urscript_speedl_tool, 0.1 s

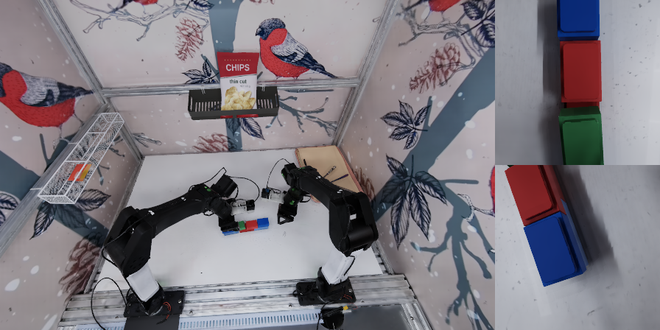R 131 787 409, -30 95 -13, 25 21 95, 71. L -58 778 381, 40 91 5, 12 0 -99, 71. Camera 871, -1 75 66, 100 2 0

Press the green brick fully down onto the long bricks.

speedl(in_tool([-0.065, 0.007, 0.005, -0.11, 0.34, -0.96]), a=5) # right
rq_move(51) # right
speedl(in_tool([-0.032, -0.004, 0.085, 0.01, 0.03, 0.00]), a=5) # left
rq_move(50) # left
